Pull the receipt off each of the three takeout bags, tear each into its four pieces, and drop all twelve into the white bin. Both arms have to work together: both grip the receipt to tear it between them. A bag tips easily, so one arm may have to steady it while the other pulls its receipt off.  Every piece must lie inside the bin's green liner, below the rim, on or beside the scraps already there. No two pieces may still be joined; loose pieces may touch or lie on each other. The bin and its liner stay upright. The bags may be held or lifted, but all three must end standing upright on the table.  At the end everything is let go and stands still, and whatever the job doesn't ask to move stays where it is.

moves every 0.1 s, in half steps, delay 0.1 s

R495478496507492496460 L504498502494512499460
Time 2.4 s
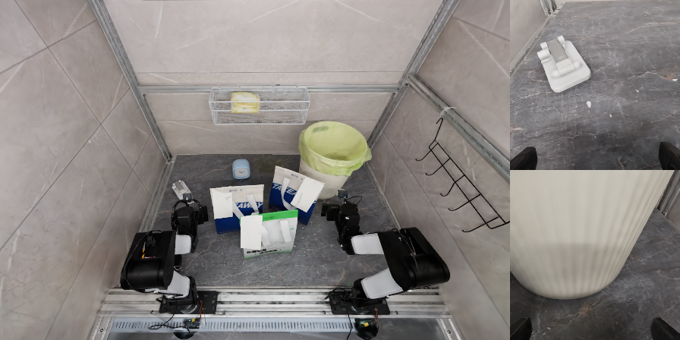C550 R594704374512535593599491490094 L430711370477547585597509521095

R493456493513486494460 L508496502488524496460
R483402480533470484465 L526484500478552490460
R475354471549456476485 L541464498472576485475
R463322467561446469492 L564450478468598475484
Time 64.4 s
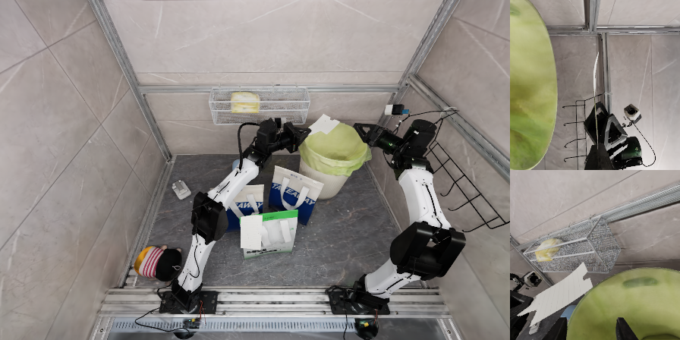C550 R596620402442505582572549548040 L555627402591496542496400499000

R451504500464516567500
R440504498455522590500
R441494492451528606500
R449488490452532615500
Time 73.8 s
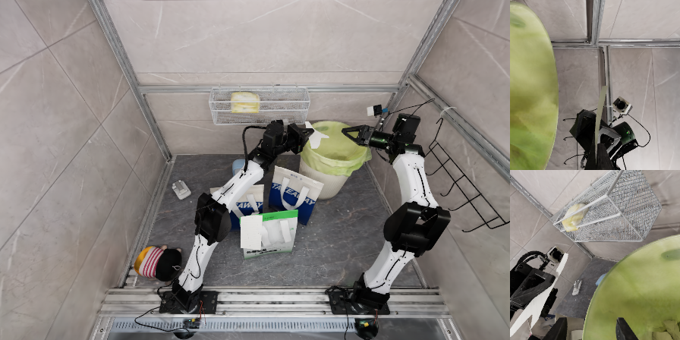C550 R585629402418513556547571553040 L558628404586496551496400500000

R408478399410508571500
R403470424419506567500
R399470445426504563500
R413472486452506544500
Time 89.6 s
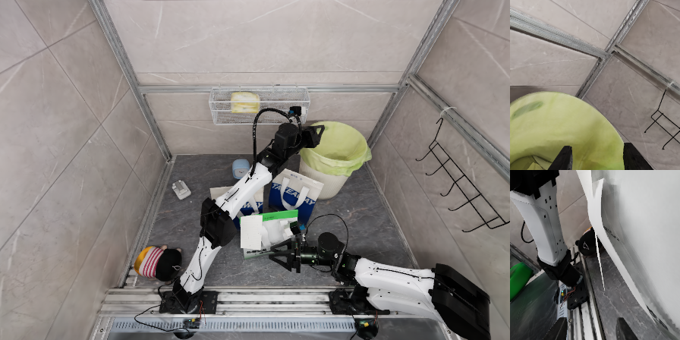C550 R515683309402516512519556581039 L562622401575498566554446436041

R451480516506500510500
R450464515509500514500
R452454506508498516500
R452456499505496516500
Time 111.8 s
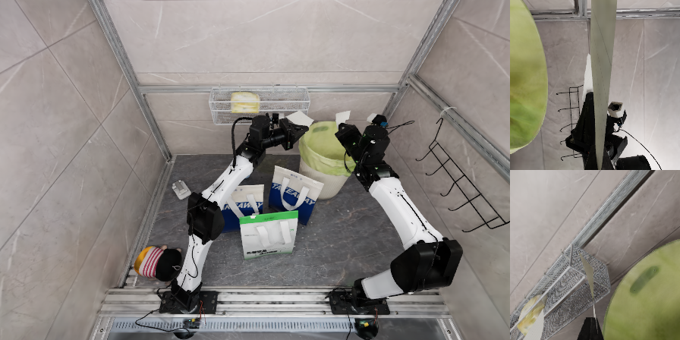C550 R584621406487506599569573505000 L551621399594494533494400497000

R462504503518432446500 L522546501493502507500
R450494489516450469500 L521538499494504506500
R454490484510466486500 L514530500495502503500
R465486486508476495500 L509520504
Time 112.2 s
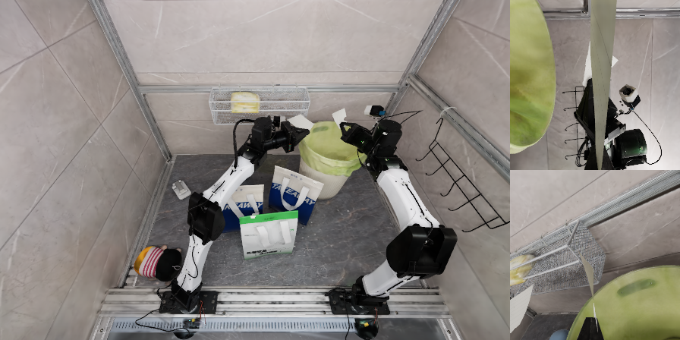C550 R585624410464509593582550527000 L553625398594497533497400500000

R472488489506482499500 L505518508
R476486492506484501500 L504514507
R481488493506488501500 L503510505
R488488496504492502500
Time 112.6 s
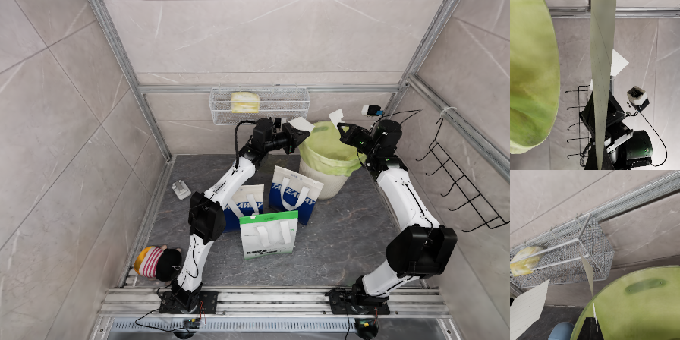C550 R582624408458508590581548533000 L554627399595499532498400501000

R493490500 L498496501
R498492501 L500494500
R499496503 L500494500
L498494501
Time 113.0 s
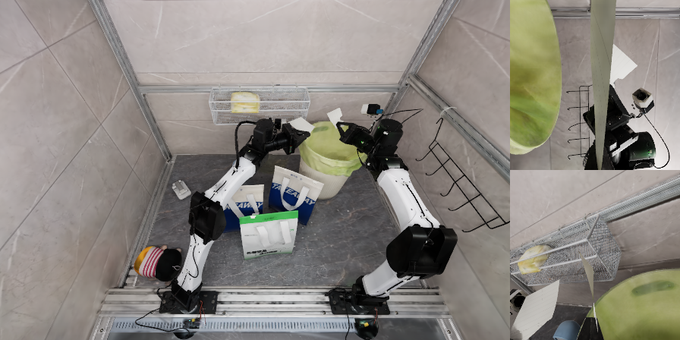C550 R581622408455507589580548536000 L554628399595499533498400501000

R501504502 L500496500
R501504502 L500496500
R501506502
R501506502
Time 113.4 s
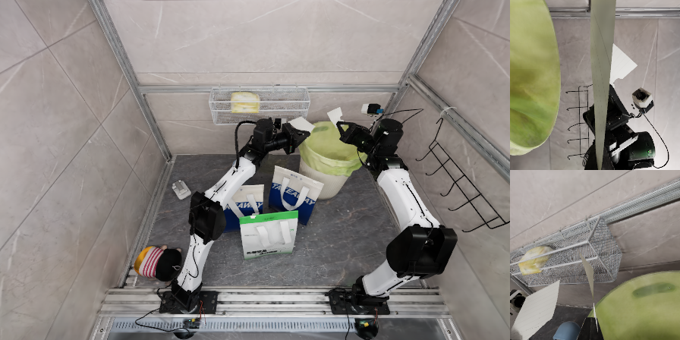C550 R581622408455506589580548537000 L554627399595498533498400501000

R501504502
R501504502
R500504500
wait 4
R502504499500500500540
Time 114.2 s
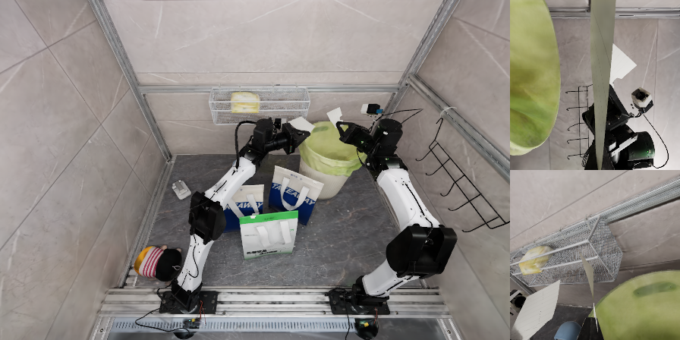C550 R581622408455506589579548537000 L554627399595498533498400501000

R502502499500500500540
R500502500500500500528
R500504500
R500502500
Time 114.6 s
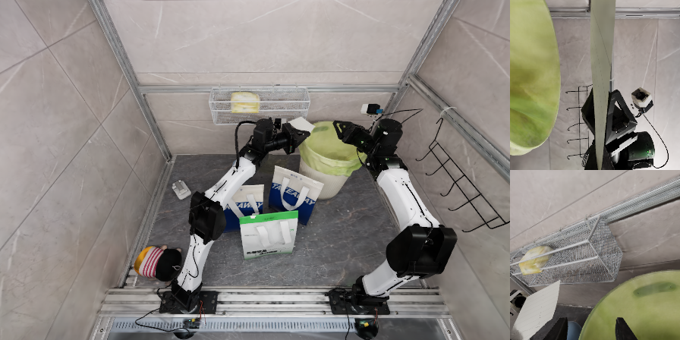C550 R581622408455506589579548537039 L554627399595498533498400501000

R500502500
R502502499
hold
R492506505488490515500
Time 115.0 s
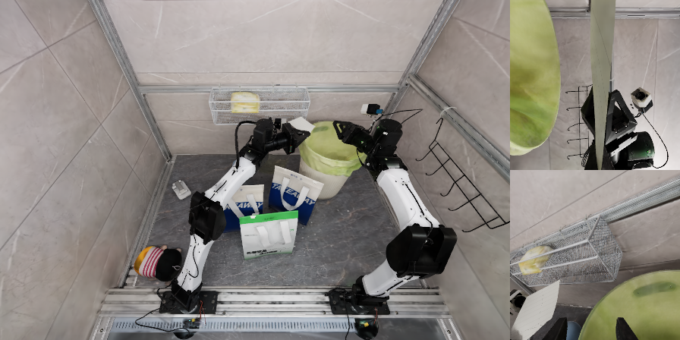C550 R581622408455506589579548537039 L554627399595498533498400501000

R481508512477478531500
R463512521459462554500
R450516522441446572500
R445518513425438580500
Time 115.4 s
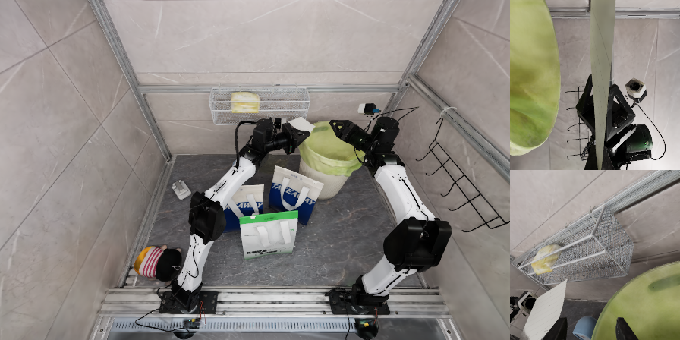C550 R577624411445508583567564538039 L554627399595498533498400501000

R441516504417432583500
R437512494414432578500
R436510488413432571500
R430506494432448550500
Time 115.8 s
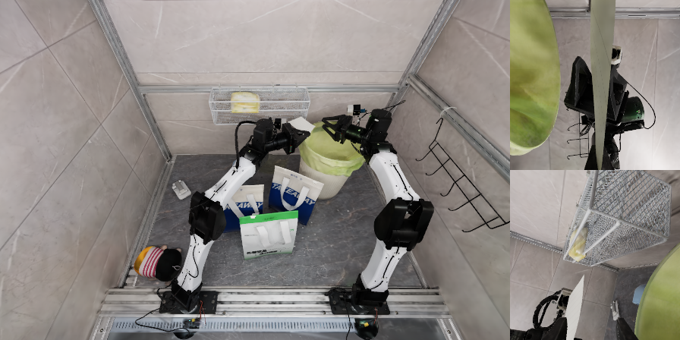C550 R569627416421507561525594522039 L554627399595498533498400501000

R427502501454464531500
R419496506473478517500
R416492513485488510500
R429494519492494505500
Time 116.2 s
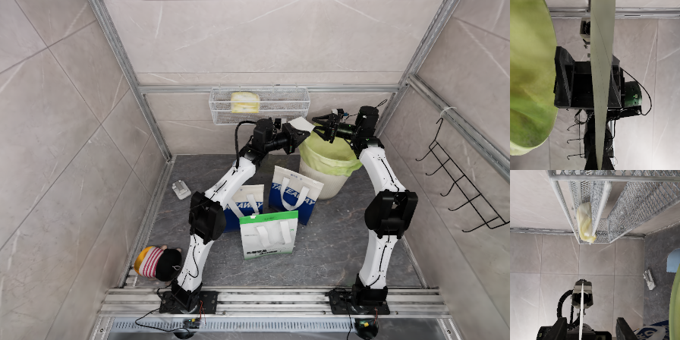C550 R555629418410504543506600503039 L554627399595498533498400501000

R443500526494500501500
R470504524496502500500
R490506518494504499500
R504506510494504499460
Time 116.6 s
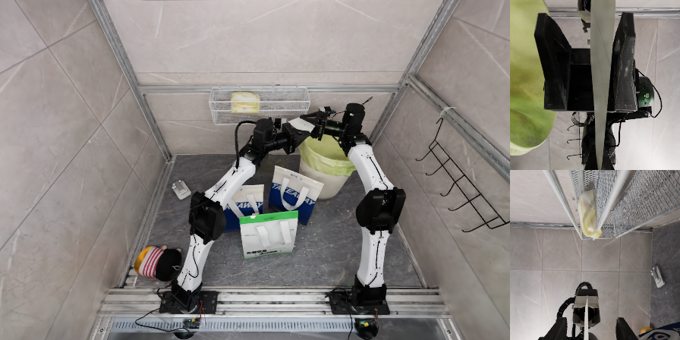C550 R548628420409503541505600502040 L554627399595498533498400501000

R507502507496504500460
R506500506497502499481
R503504505 L498490497
R503504505 L498490497
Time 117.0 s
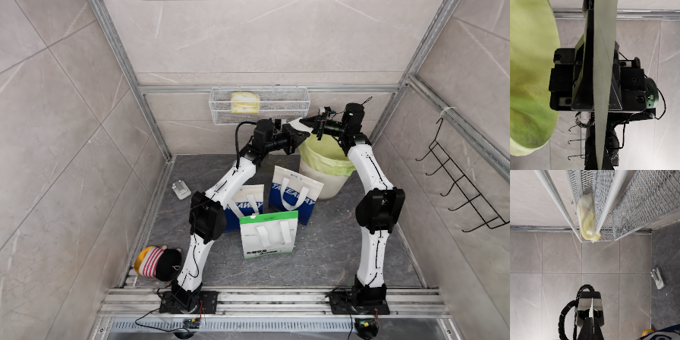C550 R548628421410504543505600501000 L554628399594499533498400502000

R502504503 L498492497
R501504502 L498492497
R501504502 L498494497
L498494497
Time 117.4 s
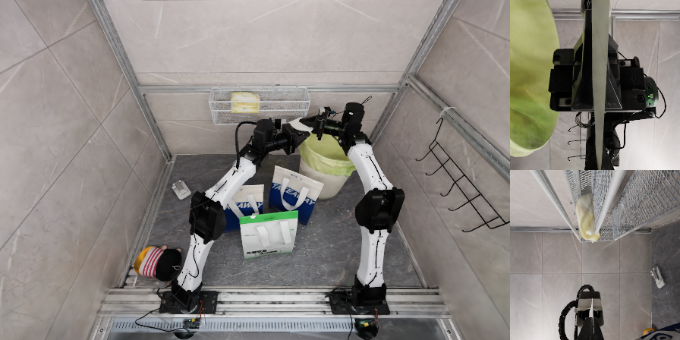C550 R548628421410505542505600500000 L554628400594499533498400502000

L498494497
L498494497
L498494497
L498494497
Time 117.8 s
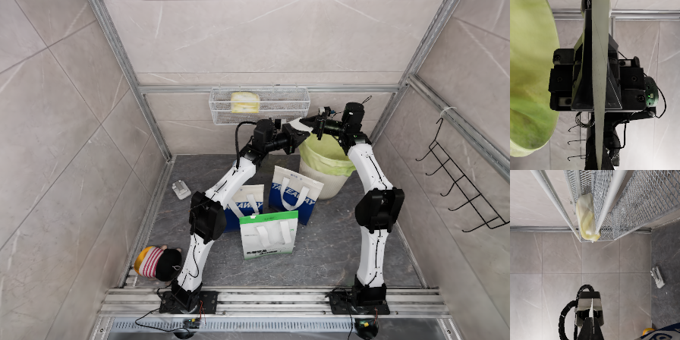C550 R548628421409505542505600500000 L554628400594499533498400502000

L498494497
L498494497
L499494498
L498494497
L499494498
L500494496
L498492497
L499492498
L498492497
L498492497
L499494498502502499534
L499494498502502499534
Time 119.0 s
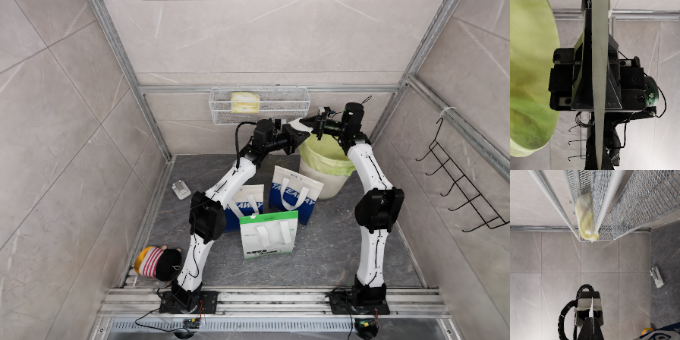C550 R548629421409505542505600500000 L554628400594499533498400502005

L501496497500502500522
R501494497
R500490496
R500490496
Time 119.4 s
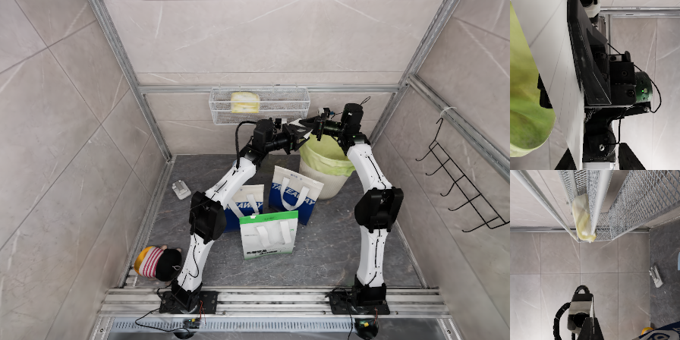C550 R548630421409505542505600499000 L554627399595497532497400500033

R508482490506504501500
R515476486510508501500 L500506500
R526472474511514503500 L501508502
R537454461515520502500 L500506500
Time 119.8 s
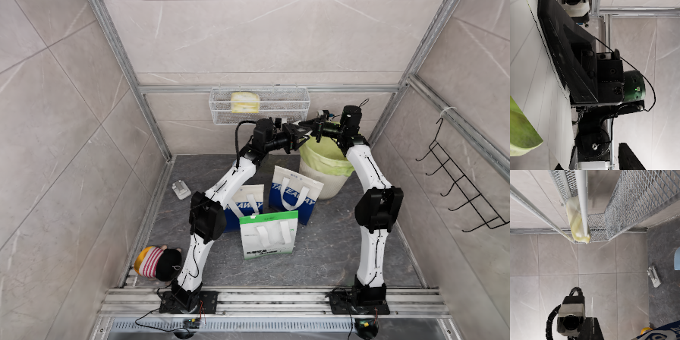C550 R548633422410506543506600497000 L554627399595498532498400501033

R546440445519524504500
R549434439521524503500 L498496504
R542440431519524504500 L494496509
R536448430518522505500 L494496509
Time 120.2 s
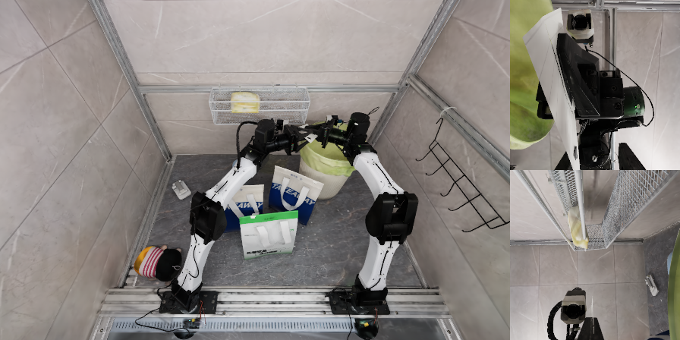C550 R556632414417505555506600499000 L555628397596499529499400502033

R530460427513522506500 L494496509
R526464429512520504500 L495496508
R519468443509514504500 L495496508
R511472460507506503500 L495496508
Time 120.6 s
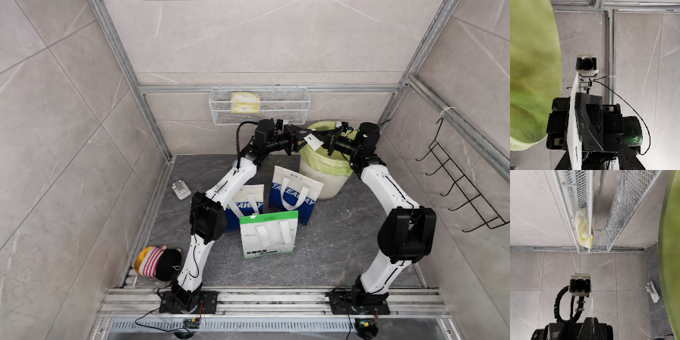C550 R559631405422503562505600501000 L555628398595499530498400502033

R505476478507502503500 L496498505
R505480485
R505480485 L504502495500502500467
R505480485 L504502495500502500467
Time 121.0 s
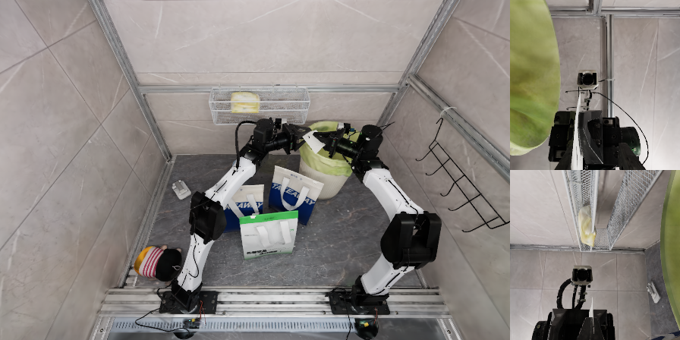C550 R559630403422502563505600503000 L554628399595499532498400502024

R505488485 L504498495502502499486
R504502491 L501492497
R503502489 L502492499
R502500492 L500492500
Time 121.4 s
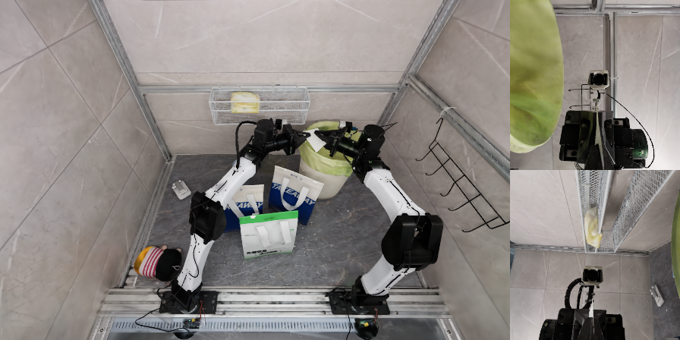C550 R560628402423500564504600505000 L555629398595500531500400501000

R503500498498506501500 L498492501
R505502504498514501500 L498494504
R513504513498524501500 L498496504
R521504522498532501500 L494496506
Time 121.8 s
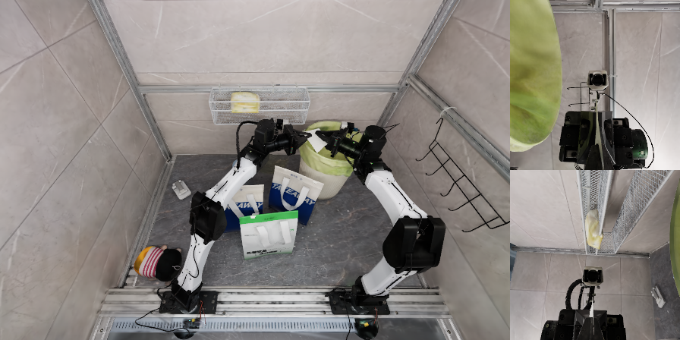C550 R561627401425500566503600504000 L555628397595499530499400501000

R538500530500536500500 L495496508
R551498536500538500500 L495498508
R565478525514524482500 L507498519502478499500
R582458514528512461500 L518498529504458500500
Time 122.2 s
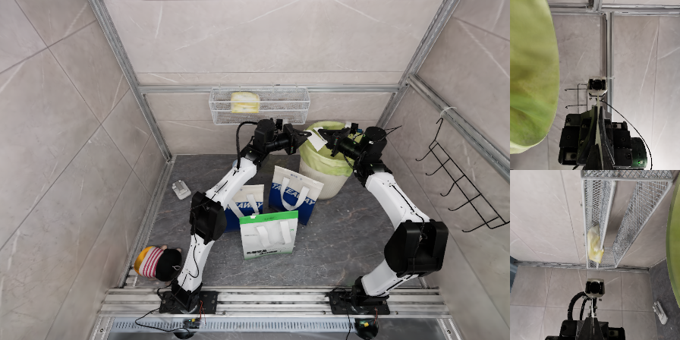C550 R564626403434499575504600504000 L555627399595497532497400502000

R592458511547492433500 L527502528504452502500
R584458509564470410500 L534516516499456506500
R561496514572452400500 L534524502496474509500
R546536516572442400500 L525528498497486511500
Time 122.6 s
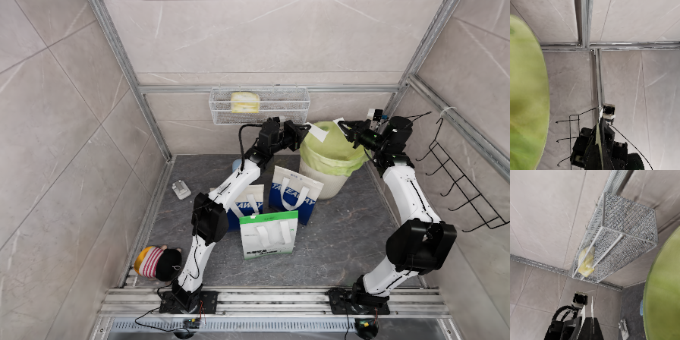C550 R582618406436503577534591525000 L555623404584492553492400497000

R531552509566444416500 L518530498496496512500
R524546497562448433500 L517536497495500515500
R507528489546462457500 L521538492495504515500
R494510487532474475500 L522542491495506515500
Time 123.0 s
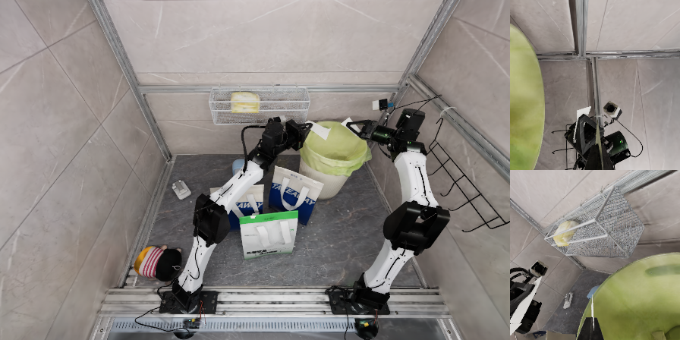C550 R592625409422512562556557560000 L556621405581490558491401495000

R487502491518482487500 L521544492493506516500
R487498499512488493500 L518542496492504514500
R490496504508492497500 L516538495493504511500
R492500505504494500500 L514530496494504506500
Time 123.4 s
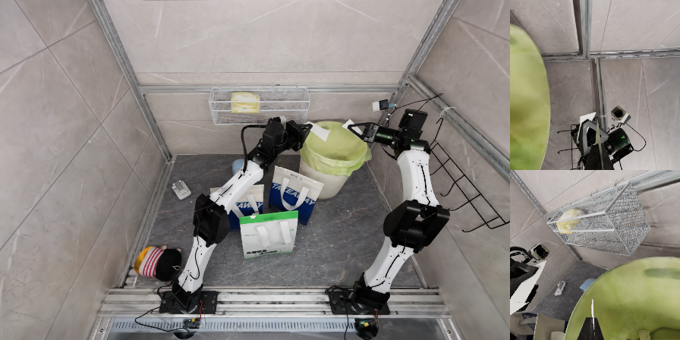C550 R591625407420512559556550566000 L556623405581493558495400496000

R494502509 L511524498495504503500
R495500508 L508520502
R496498505 L507518503
R496494500 L505516504
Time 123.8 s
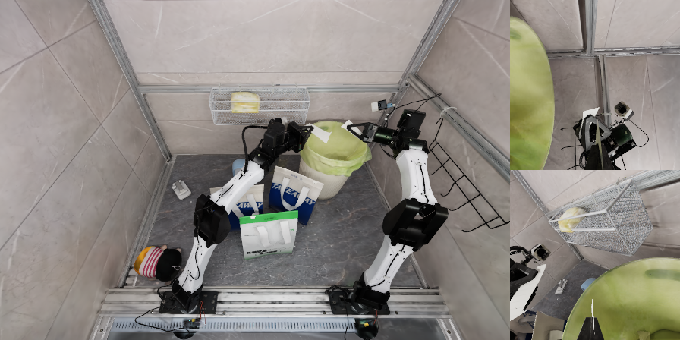C550 R591626408419512557554550567000 L557625404582495557496400497000

R497492499 L505514504
R500494500 L502512503
R500496500 L501508502
hold
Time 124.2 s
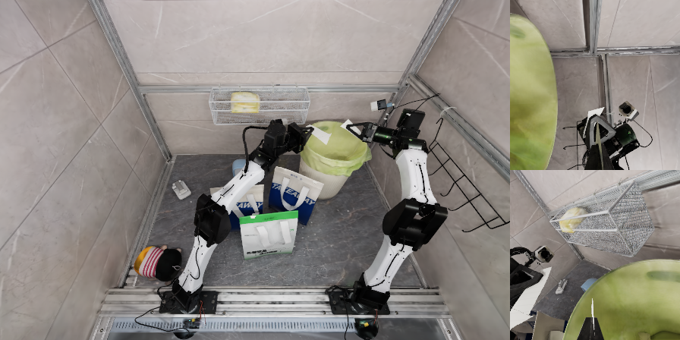C550 R591626408418512557554549568000 L558626404582496557497400498000

hold
hold
hold
L498494501
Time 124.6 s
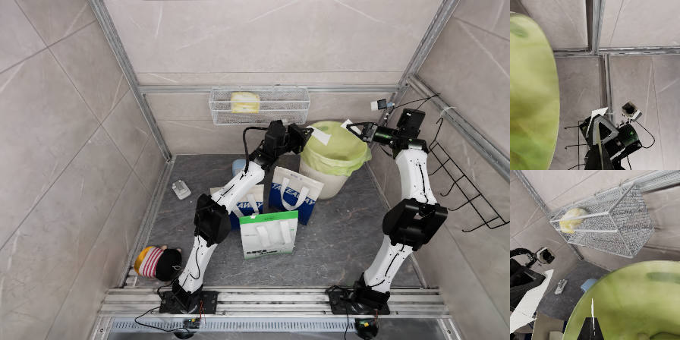C550 R591625408418511557554548568000 L558627404582497557497400499000

L500494500
L500492500
R502500499500500500540 L498492501
R502500499500500500540 L500494500
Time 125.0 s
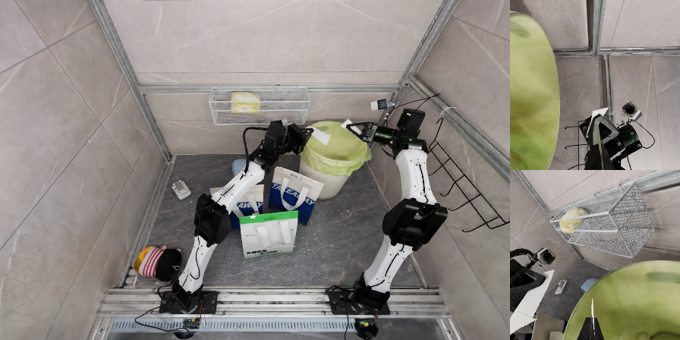C550 R591625408418511557554549568014 L558627404582497557497400499000

R502500499500500500527 L500494500
L500494500
L498496501
L498496501
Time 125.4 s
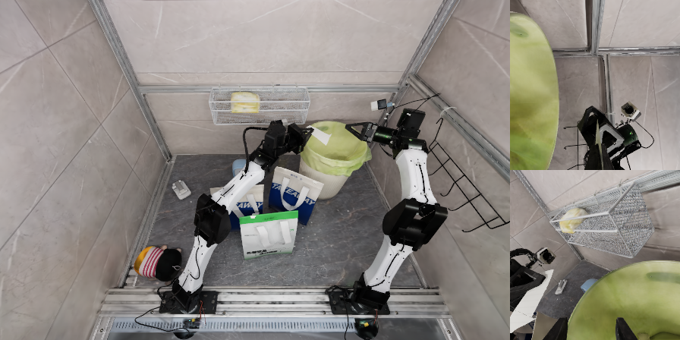C550 R591625408418511557554549568039 L558627404582497557497400499000

hold
R484498486486506511500
R467494474472510523500
R442492445450520545500
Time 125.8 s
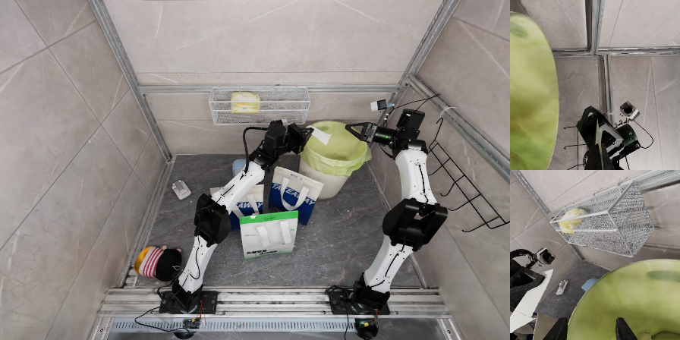C550 R590627407419512557553553566039 L558627404582497557497400499000

R426472424439528562500
R424466406435532576500
R434462407437538587500
R442468430445536586500
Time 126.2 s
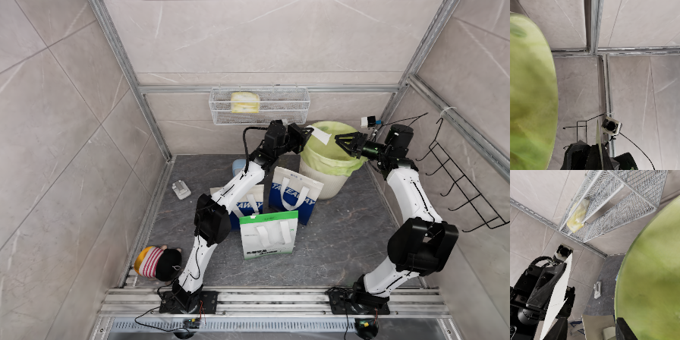C550 R577631393421510561538586535039 L558627404582496557497400498000

R441470452453532586500
R452466502473524562500
R462466538487520539500
R484468546498516520500
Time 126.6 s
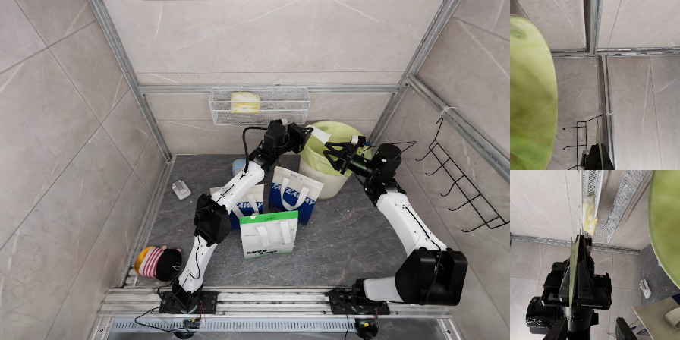C550 R565630384426500568508599508039 L557626405582496558496400498000

R489476540502512511500 L511504491
R500480523506512506500 L511506488
R507478515507510503500 L505506497
R506480510508508502461 L498504504
